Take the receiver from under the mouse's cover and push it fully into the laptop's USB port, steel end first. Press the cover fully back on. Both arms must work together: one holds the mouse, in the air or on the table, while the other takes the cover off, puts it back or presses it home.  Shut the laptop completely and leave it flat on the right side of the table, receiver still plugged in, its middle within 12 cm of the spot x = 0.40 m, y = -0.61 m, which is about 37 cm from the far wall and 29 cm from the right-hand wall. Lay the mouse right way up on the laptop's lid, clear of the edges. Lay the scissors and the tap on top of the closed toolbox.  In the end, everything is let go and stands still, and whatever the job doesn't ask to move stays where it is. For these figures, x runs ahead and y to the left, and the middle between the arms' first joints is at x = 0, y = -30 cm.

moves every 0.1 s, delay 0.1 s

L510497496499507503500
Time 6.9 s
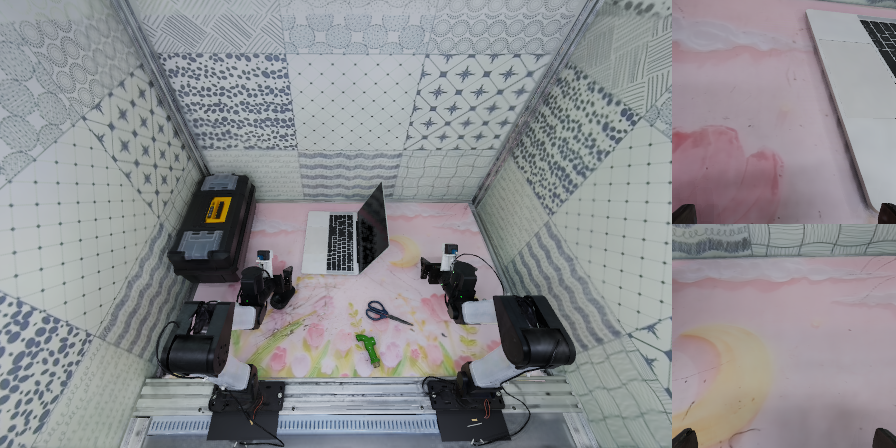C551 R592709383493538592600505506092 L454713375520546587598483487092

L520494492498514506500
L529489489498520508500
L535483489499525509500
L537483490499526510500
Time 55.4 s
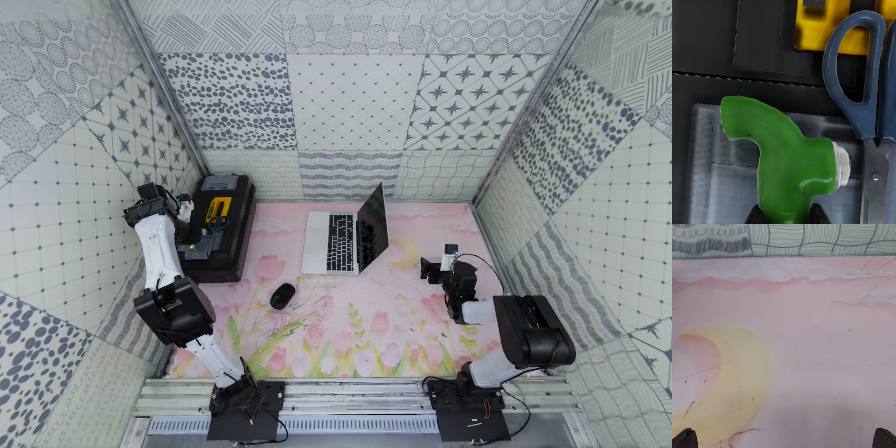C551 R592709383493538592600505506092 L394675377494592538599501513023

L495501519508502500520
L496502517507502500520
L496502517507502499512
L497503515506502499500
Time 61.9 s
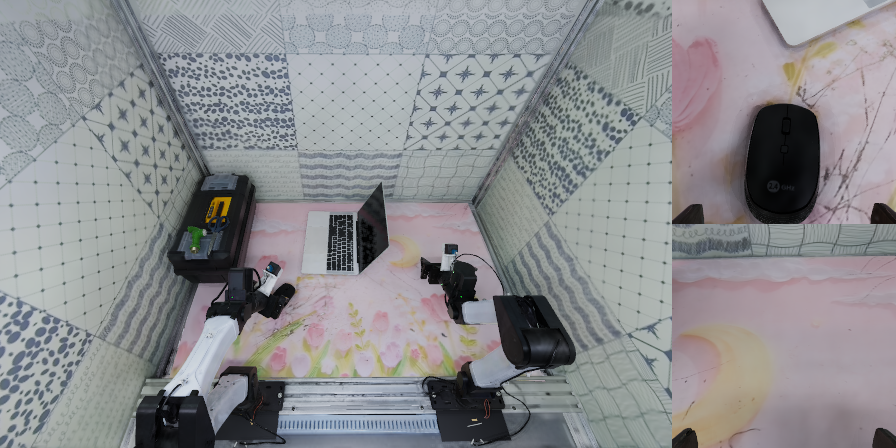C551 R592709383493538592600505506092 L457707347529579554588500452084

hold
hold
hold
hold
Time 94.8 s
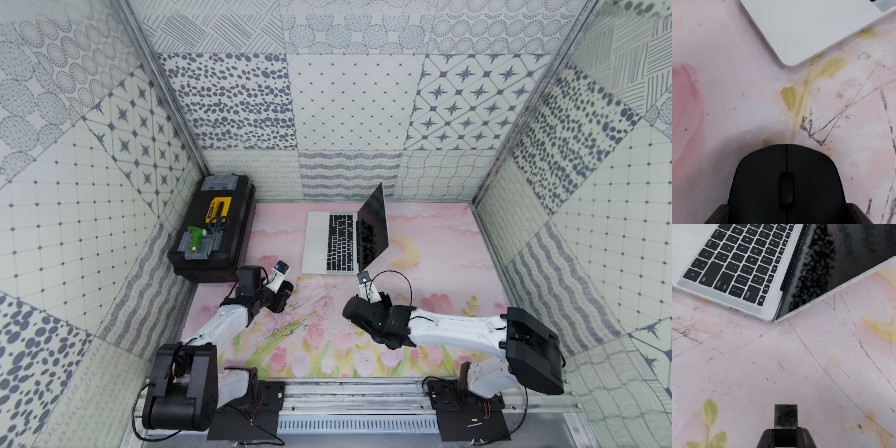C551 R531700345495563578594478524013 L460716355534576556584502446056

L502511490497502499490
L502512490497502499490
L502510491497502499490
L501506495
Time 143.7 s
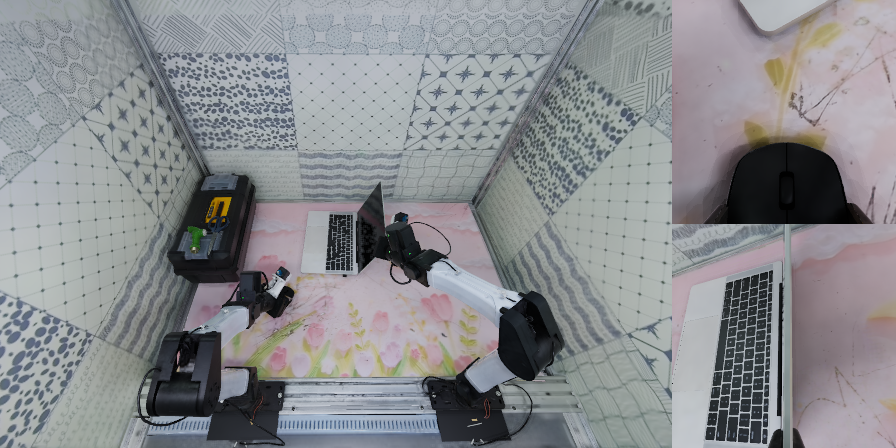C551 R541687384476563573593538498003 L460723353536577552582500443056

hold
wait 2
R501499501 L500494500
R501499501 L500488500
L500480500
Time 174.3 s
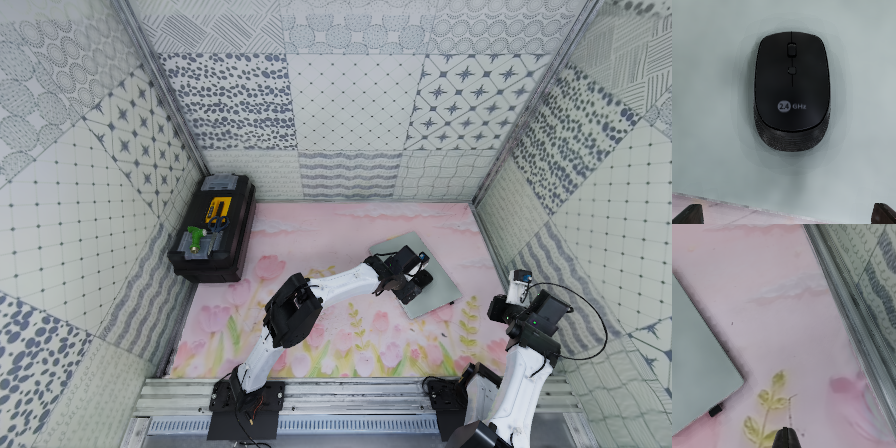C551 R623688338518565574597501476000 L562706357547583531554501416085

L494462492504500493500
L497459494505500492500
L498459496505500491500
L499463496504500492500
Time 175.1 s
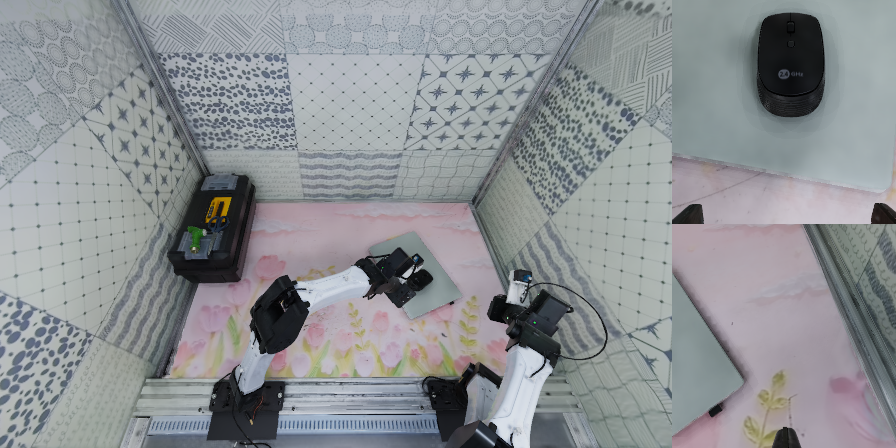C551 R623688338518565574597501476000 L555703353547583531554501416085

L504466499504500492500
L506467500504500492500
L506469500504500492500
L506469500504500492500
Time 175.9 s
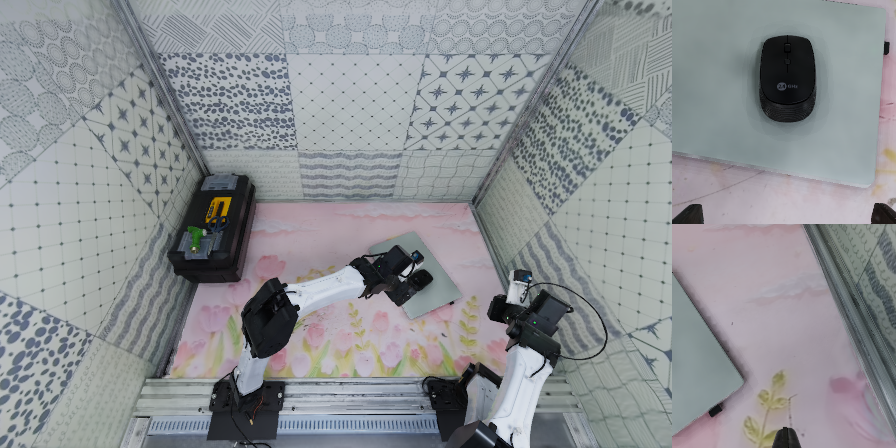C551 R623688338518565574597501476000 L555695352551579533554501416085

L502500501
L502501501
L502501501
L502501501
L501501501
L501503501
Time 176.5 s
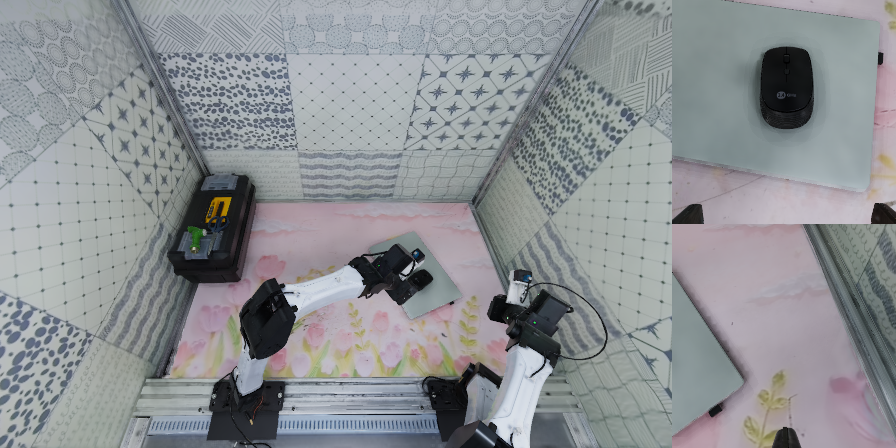C551 R623688338518565574597501476000 L556693352553578534554501416085

L500505500
L499505500
L499506500
L499506500
R500500500500500500540 L499506500
R500501500500500500540 L499505500
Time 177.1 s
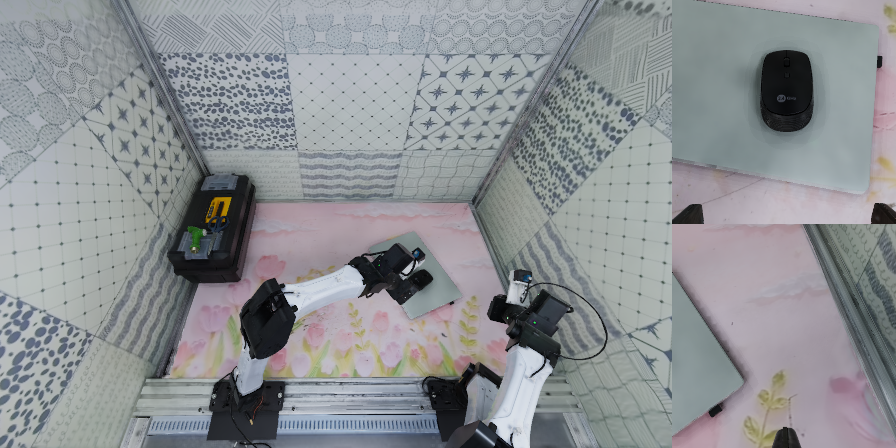C551 R623688338518565574597501476007 L556693353553578534554500416085

R500500500500500500540 L499503500
R500501500500500500540
R500500500500500500538
R500500500500500500519
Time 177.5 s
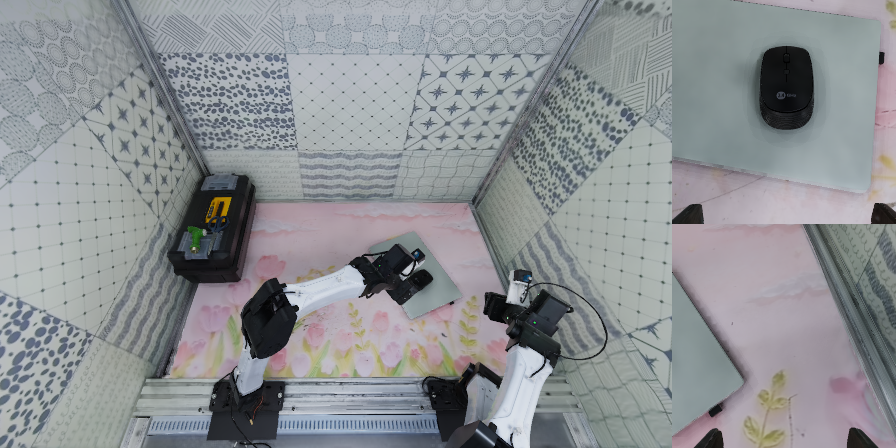C551 R623688338518565574597501476073 L556694353552578534554500416085

hold
hold
hold
hold
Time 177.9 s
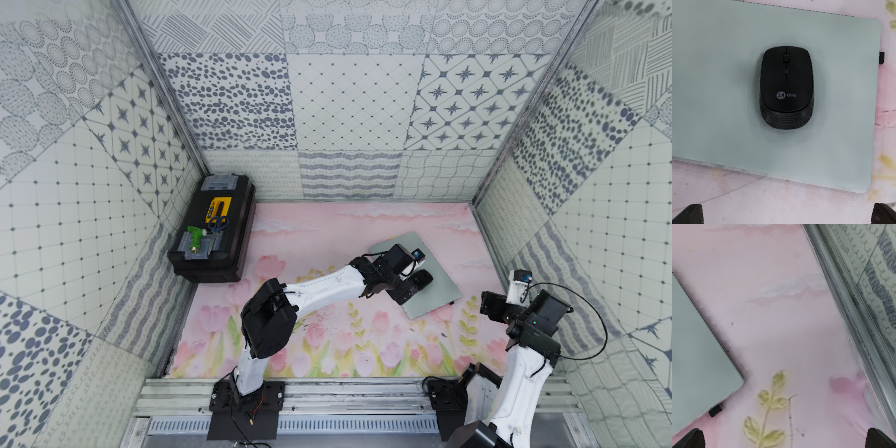C551 R623688338518565574597501476084 L556694353552578534554500416085

hold
hold
hold
hold
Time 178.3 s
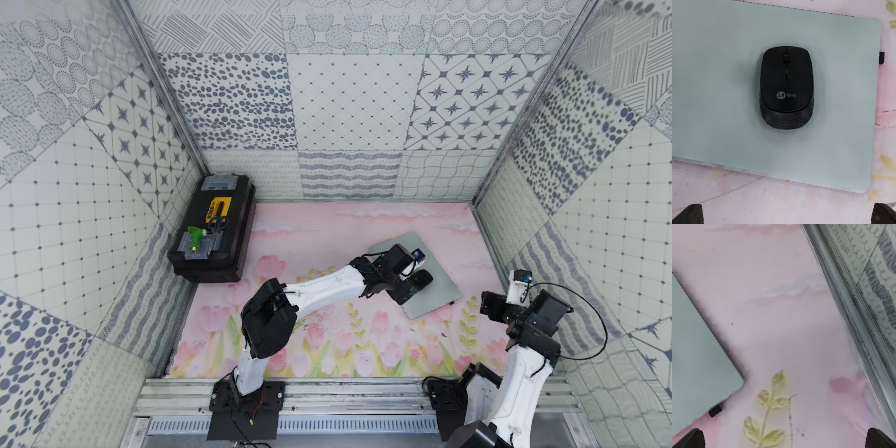C551 R623688338518565574597501476084 L556694353552578534554500416085

hold
hold
hold
hold
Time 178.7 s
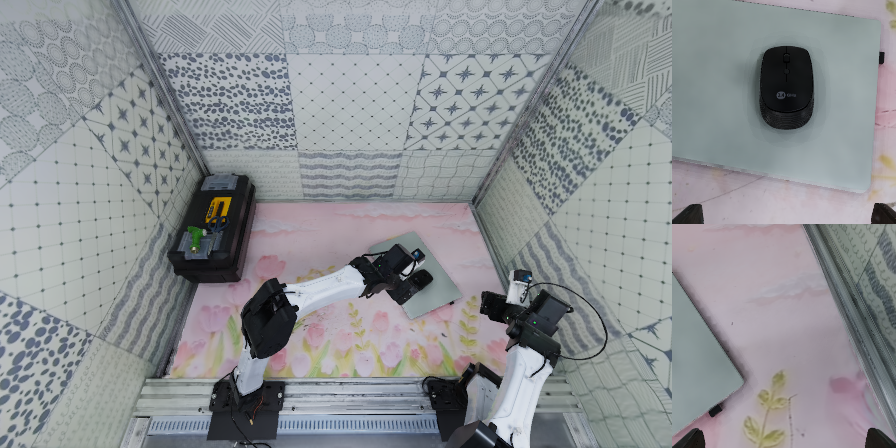C551 R623688338518565574597501476084 L556694353552578534554500416085

hold
hold
hold
hold
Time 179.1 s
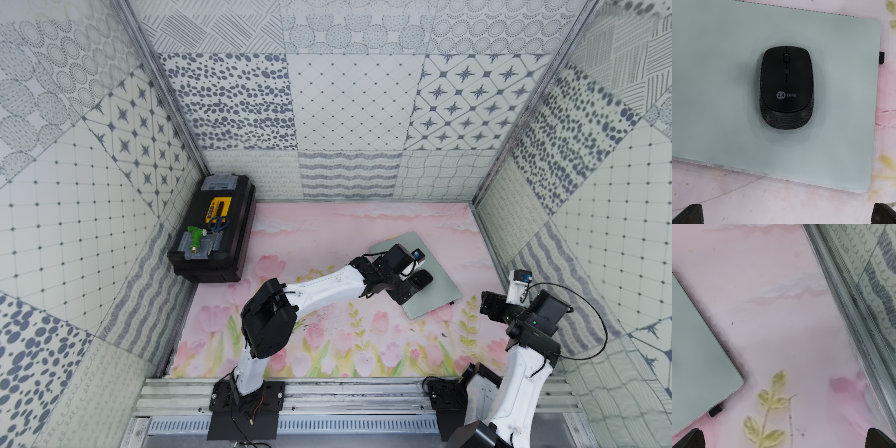C551 R623688338518565574597501476084 L556694353552578534554500416085

done
